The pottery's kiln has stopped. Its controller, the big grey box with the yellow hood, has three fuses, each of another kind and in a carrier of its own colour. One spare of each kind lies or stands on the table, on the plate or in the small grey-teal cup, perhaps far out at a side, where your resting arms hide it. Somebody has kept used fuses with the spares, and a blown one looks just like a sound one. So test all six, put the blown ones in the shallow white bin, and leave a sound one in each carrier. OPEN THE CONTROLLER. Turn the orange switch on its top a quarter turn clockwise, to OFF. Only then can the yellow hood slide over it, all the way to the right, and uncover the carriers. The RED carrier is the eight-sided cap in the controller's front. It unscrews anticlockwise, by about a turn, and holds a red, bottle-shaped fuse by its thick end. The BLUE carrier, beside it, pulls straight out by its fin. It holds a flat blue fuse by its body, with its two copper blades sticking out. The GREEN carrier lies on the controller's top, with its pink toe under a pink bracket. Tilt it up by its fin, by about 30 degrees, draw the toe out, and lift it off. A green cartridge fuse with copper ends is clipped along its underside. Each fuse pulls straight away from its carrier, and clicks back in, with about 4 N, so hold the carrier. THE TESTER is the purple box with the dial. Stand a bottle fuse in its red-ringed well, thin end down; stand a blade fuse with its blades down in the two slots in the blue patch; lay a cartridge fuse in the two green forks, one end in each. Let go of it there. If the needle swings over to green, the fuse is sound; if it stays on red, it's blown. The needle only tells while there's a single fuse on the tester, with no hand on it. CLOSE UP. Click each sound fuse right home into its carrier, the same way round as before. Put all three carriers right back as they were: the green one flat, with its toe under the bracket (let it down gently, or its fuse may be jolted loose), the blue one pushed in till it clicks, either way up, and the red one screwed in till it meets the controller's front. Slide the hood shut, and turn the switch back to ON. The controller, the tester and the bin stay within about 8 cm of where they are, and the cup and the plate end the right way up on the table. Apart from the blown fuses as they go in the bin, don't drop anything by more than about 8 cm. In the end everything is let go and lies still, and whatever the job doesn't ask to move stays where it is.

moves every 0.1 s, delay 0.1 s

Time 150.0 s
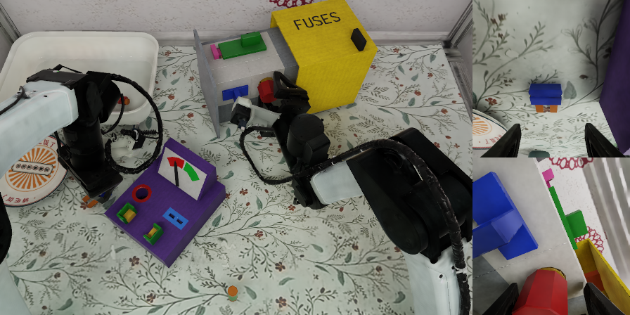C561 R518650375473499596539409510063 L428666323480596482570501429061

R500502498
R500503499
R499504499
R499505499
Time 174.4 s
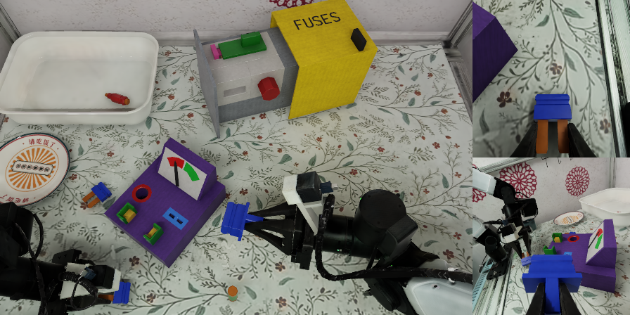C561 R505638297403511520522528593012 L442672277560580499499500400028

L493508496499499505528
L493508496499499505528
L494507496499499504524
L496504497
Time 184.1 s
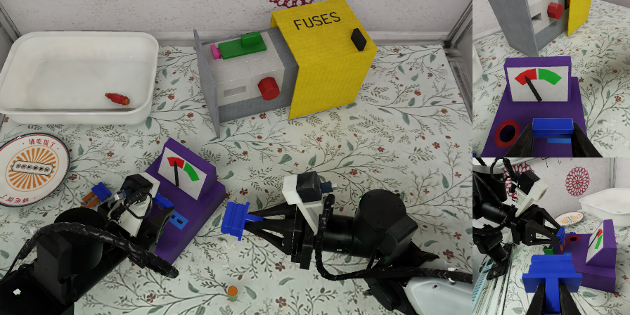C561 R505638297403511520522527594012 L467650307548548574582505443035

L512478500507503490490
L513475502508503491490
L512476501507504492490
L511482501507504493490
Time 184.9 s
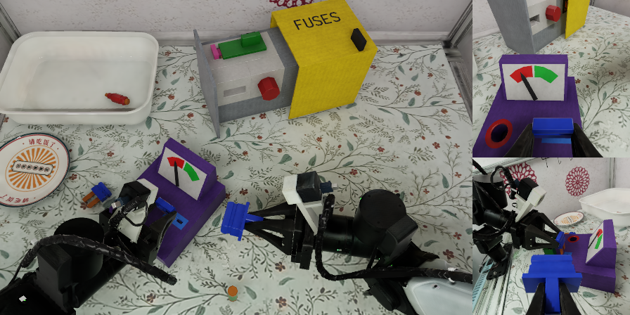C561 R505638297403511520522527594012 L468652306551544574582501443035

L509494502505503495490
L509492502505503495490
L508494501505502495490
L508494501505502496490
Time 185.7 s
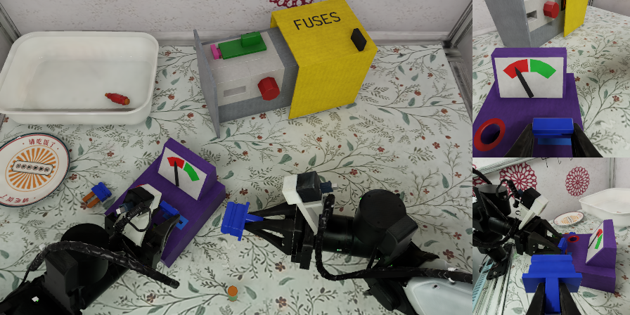C561 R505638297403511520522527594012 L469656306552542575582501442035

L505492500503502497490
L505492500503502498490
L505492501503502498490
L504493500502501498490
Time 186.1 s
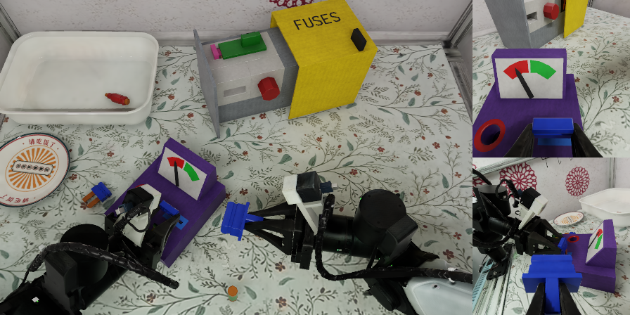C561 R505638297403511520522527594012 L469655306552541575582501442035

L504494500
L502496500
L501497501
L500497501
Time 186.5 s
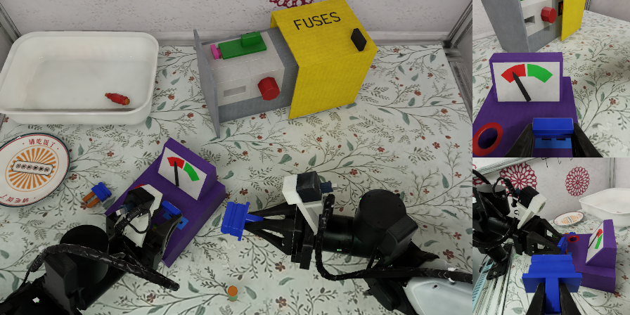C561 R505638297403511520522527594012 L470654306554539575581501441035

L500497501
L500498501
L500498501
L500498501
L500498501
L500498501
L500498501
L500498501
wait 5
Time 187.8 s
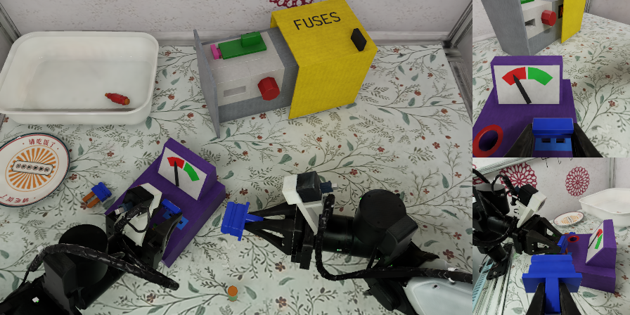C561 R505638297403511520522527594012 L470653307554538575581500441035

hold
L499503500
L499504499
L500506499499500501490
L500507498
L499507498
L500506498
L500505498
L500505498
L500505498
L499505499
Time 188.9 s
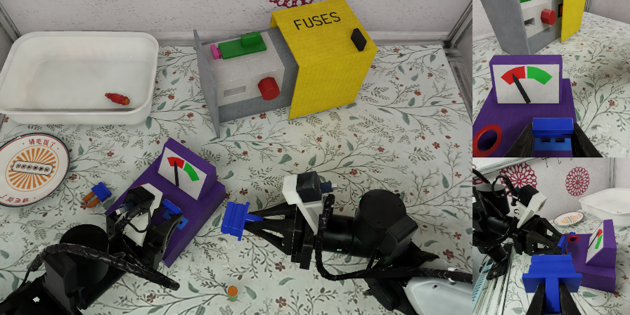C561 R505638297403511520522527594012 L471654306554539575581500441035

L498505499
L498505499
L498504499
L499502500
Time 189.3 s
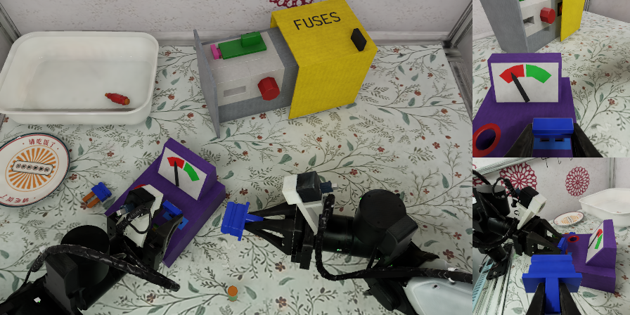C561 R505638297403511520522527594012 L471655306554539574581500441035

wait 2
L499505500498500502490
L499509500497500503490
L499509499497500503490
L500505499
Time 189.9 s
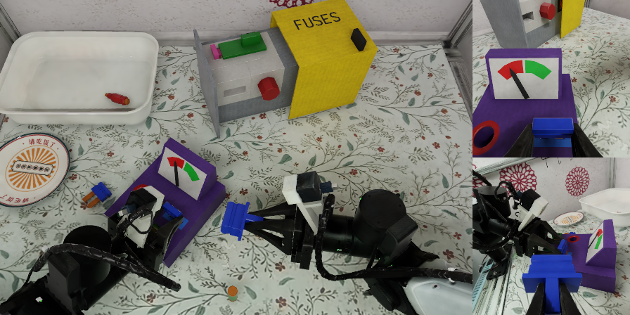C561 R505638297403511520522527594012 L470656306554541574581500441035

L500503499
L500503499
L499506500499500501490
L499510500500500500490
L499512500
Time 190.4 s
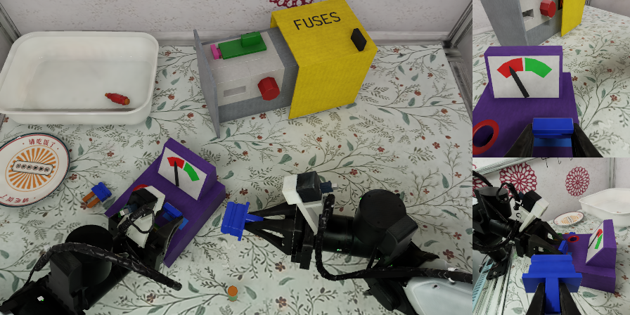C561 R505638297403511520522527594012 L470657306553542574581501441035

L500512499502501498490
L501507499
L501503499
L500499499501501499528
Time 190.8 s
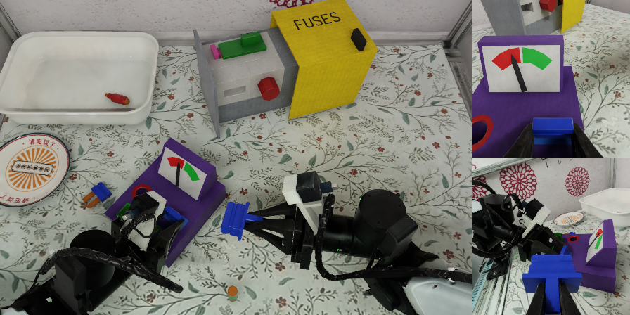C561 R505638297403511520522527594012 L470661306553541574581500441035

L500499499501500500528
L500500499500500500524
hold
L499493499
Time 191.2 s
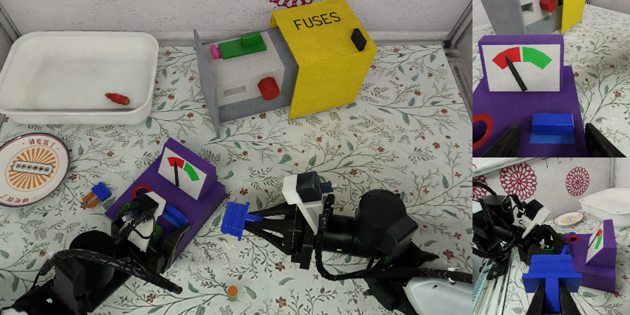C561 R505638297403511520522527594012 L470661306554540574581500441061

L499487497
L498483496
L497484495
L498491497497500503500
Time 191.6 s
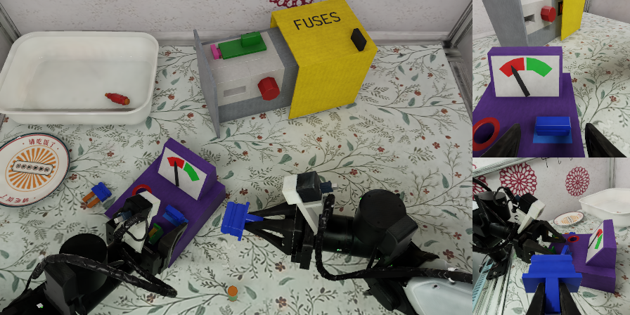C561 R505638297403511520522527594012 L470656305555537575581500441061

L499498498496500503500
L500504499496500503500
L501502500497500502500
L502499501
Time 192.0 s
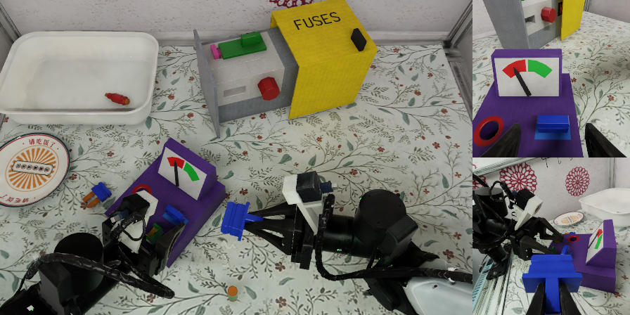C561 R505638297403511520522527594012 L469655304554539575581500441061

L502498501
L501497502
L501497501
L501498501
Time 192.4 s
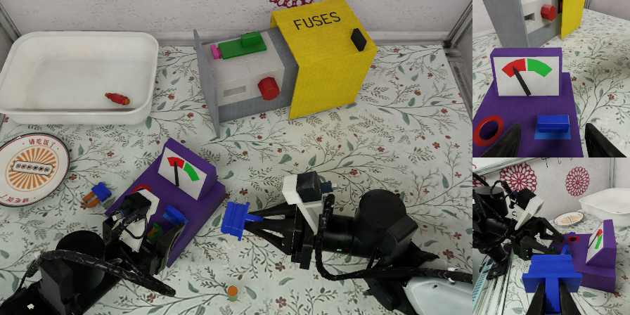C561 R505638297403511520522527594012 L469655304554540574581500441061

hold
hold
hold
hold
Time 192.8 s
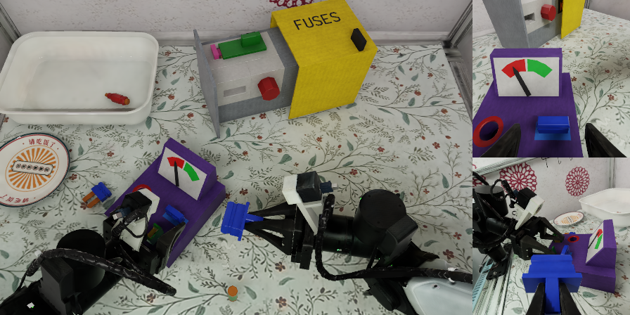C561 R505638297403511520522527594012 L469655305554540574581500441061

L499500500495500504500
L498502500490500507500
L498503500486500510500
L497510498483500512500
L494518495480500514500
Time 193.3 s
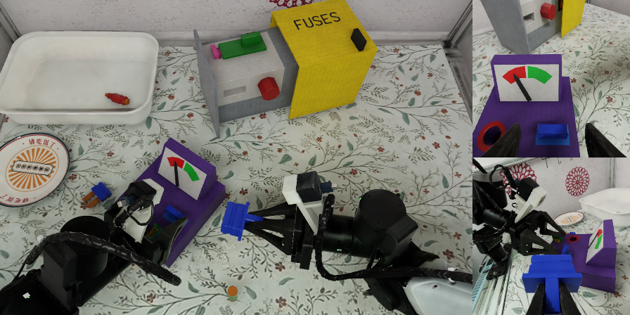C561 R505638297403511520522527594012 L470651306551547572581501441061

L493520492479500515500
L493519491479500515500
L493517491479500514500
L497519497484500511500
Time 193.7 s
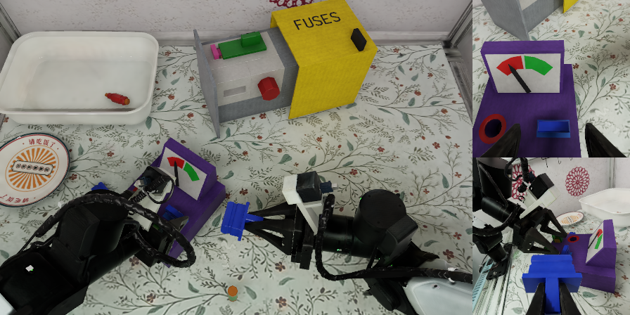C561 R505638297403511520522527594012 L470653306544565562581502441061

L501520502488500508500
L500524503491500505489
L500524502494500503488
L500514502497500501493
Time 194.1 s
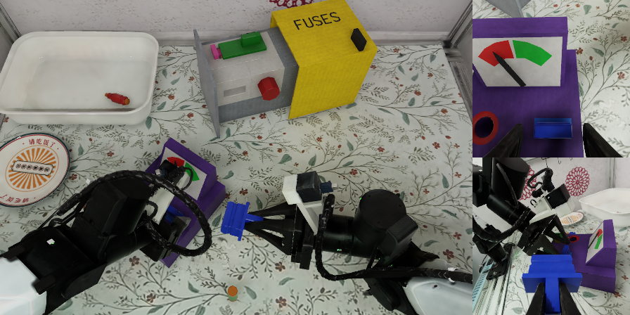C561 R505638297403511520522527594012 L471658307537576553581502441054

L501507501
L500504500
L499504500
L499504500
